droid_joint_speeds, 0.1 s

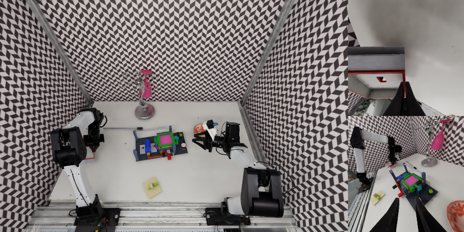R joints -4 82 42 -1 -72 -23, 317 -166 180, 31 93 -21, 89 -36 -28, 33. L joints 9 122 95 -82 -17 -17, 320 404 54, -36 25 -90, 31 -88 -37, 3. Camera -107 -60 880, 63 0 -77, 0 -100 -1

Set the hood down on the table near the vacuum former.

[0.00, 0.00, 0.00, 0.00, 0.00, 0.00, 0.64, 0.00, 0.03, 0.02, -0.01, 0.00, 0.00, 1.00]
